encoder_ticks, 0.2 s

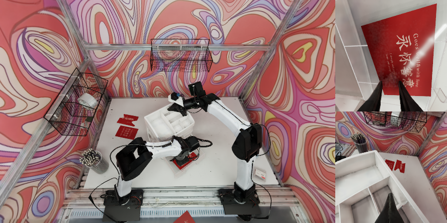R joints 29 116 111 -39 -49 -45, 391 58 269, 5 89 -44, 99 1 13, 0. L joints -61 108 71 -47 -9 2, 202 3 31, 19 -1 -98, -86 -49 -16, 29. Camera -123 75 879, 63 -1 -77, -1 -100 0
2379,3367,3306,1608,1491,1535,0,1351,3282,2859,1518,1942,2066,29

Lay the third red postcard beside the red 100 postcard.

2378,3384,3292,1576,1509,1532,0,1367,3334,2955,1416,2012,2059,62
